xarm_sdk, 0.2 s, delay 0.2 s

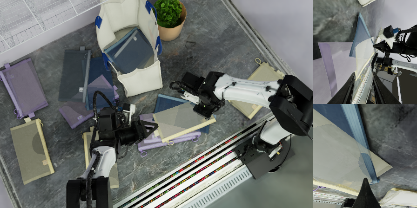R 212 -197 21, -10 -5 -99, 47 -88 0, 0. L 248 21 57, -15 -87 -46, -8 -46 89, 38. Camera 102 87 1010, 22 -13 -97, -51 -86 0
right.set_servo_cartesian([212.0, -196.6, 20.9, -179.8, 6.6, 28.0])
right.set_gripper_position(0)
left.set_servo_cartesian([247.9, 21.2, 56.8, 117.7, 0.1, -9.6])
left.set_gripper_position(337)

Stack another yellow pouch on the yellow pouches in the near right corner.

right.set_servo_cartesian([204.3, -199.7, 13.1, -179.9, 7.9, 27.9])
left.set_servo_cartesian([246.0, 17.6, 30.1, 118.7, 1.4, -9.4])
left.set_gripper_position(341)
